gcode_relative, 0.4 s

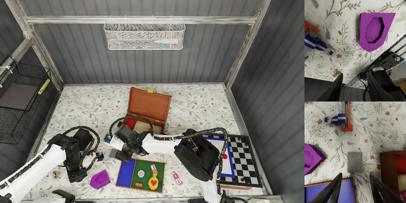R 243 107 47, 18 53 -83, 95 -32 0, 64. L 128 275 84, -9 15 -98, -88 -48 1, 55. Camera -122 -49 882, 63 -1 -77, -2 -100 0

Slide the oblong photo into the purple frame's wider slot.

T1 G91 G1 X0.9 Y3.6 Z-12.5 A0.6 B0.1 C-0.1 S64.4
T2 G91 G1 X-0.1 Y0.1 Z-0.3 A0.0 B0.1 C0.0 S55.6
